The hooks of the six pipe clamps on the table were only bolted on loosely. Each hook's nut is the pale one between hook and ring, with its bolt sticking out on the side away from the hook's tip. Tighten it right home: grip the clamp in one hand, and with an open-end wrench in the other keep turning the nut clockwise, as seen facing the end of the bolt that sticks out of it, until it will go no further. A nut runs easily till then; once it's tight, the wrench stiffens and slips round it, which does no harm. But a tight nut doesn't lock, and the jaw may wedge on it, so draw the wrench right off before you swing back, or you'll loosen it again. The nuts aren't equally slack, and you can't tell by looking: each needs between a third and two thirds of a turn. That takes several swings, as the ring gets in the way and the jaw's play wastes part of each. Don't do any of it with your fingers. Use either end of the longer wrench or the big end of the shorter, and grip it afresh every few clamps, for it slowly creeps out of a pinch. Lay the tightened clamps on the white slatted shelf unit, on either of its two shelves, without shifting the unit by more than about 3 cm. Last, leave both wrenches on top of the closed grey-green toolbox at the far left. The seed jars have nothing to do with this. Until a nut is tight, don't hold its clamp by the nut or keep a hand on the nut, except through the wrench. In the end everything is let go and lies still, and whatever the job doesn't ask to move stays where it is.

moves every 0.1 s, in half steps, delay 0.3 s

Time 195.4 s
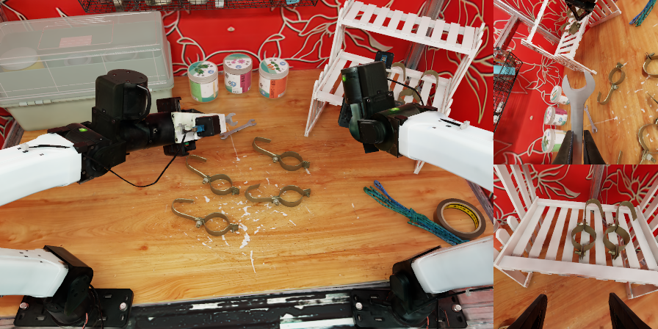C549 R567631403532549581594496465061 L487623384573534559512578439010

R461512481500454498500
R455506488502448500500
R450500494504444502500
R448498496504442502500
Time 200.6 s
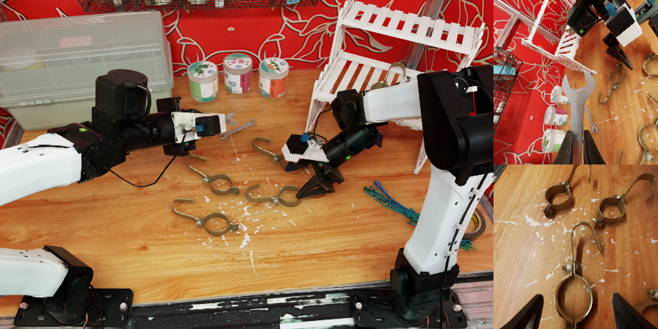C549 R527664377429568483475498597068 L487623384573534559512578439010

R487482491493498507500
R489484491493498507500
R493488491494500505500
R496490496
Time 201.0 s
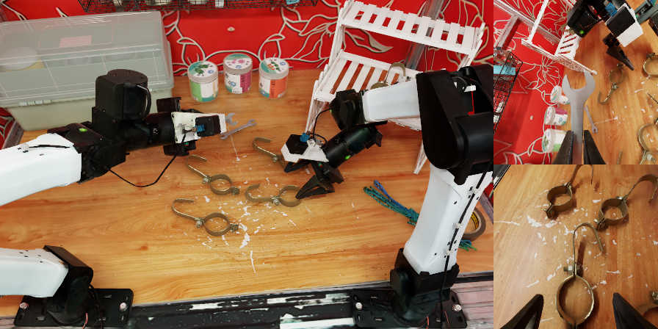C549 R527664377429568481473499596068 L487623384573534559512578439010

R498496498
hold
hold
hold
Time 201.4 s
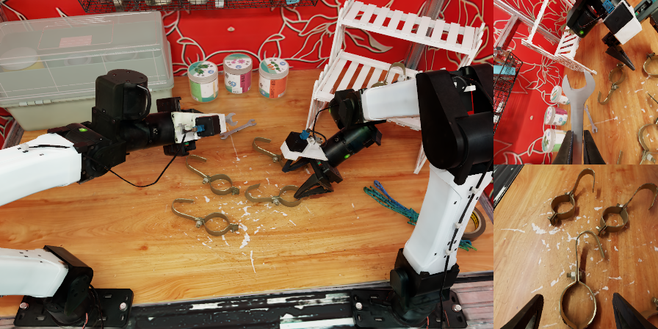C549 R526662376427565479473501596068 L487623384573534559512578439010

R502508502502498500500
R502514504
R504530504502494500500
R503542506502492500500
R503534508504494500500
R503532510506496500500
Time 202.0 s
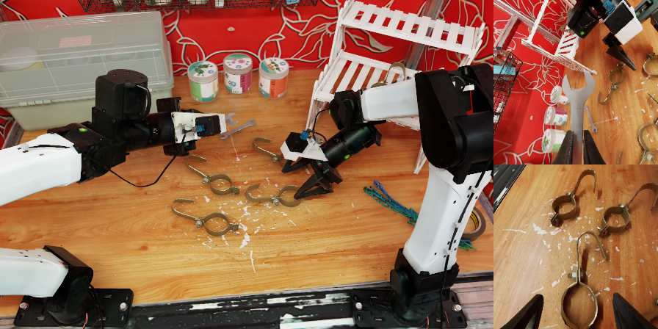C549 R526663375427565478472502596068 L487623384573534559512578439010

R503526510508496503500
R505530508508498501500
R505524506
R506522504
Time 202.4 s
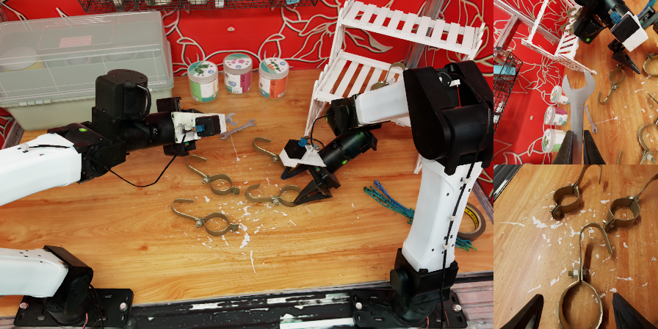C549 R526668375428565475470503595068 L487623384573534559512578439010

R506524500
R506530497
R508530495
R508528495
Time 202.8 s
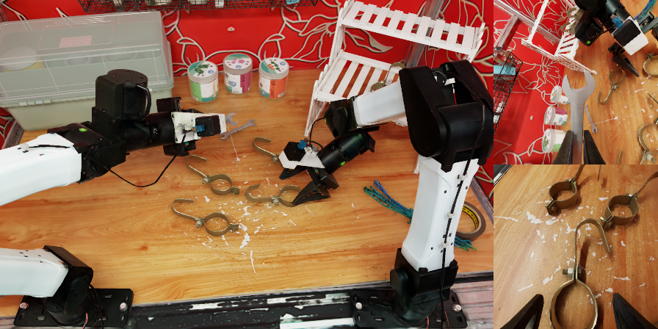C549 R525670377428565476469500595068 L487623384573534559512578439010

R508526495
R508522495
R508518495
R508516495
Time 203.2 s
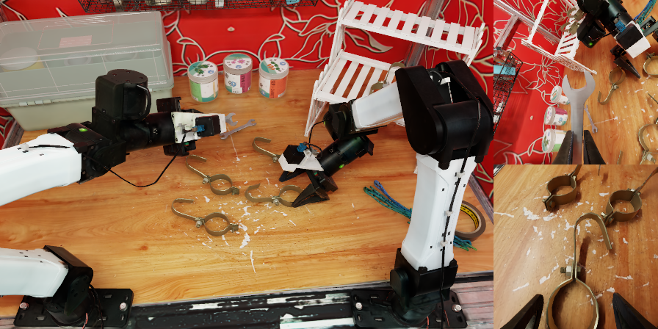C549 R525672377428565476469500595068 L487623384573534559512578439010

R508514495
R509514493
R509514493
R507512493
